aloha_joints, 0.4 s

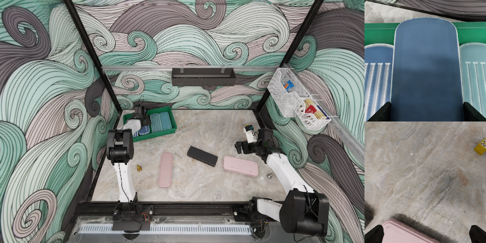R joints -7 70 45 -26 -11 -12, 330 -306 147, 65 13 -75, 18 -98 -1, 94. L joints 1 124 89 -13 -10 -10, 563 349 80, 66 19 -73, 28 -96 -1, 74. Camera -128 50 895, 65 1 -76, 1 -100 -1
[0.020, 2.169, 1.557, -0.223, -0.179, -0.183, 0.79, -0.121, 1.214, 0.792, -0.450, -0.198, -0.213, 1.00]

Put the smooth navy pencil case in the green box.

[0.010, 2.170, 1.483, -0.149, -0.184, -0.191, 0.36, -0.121, 1.214, 0.792, -0.450, -0.198, -0.213, 1.00]
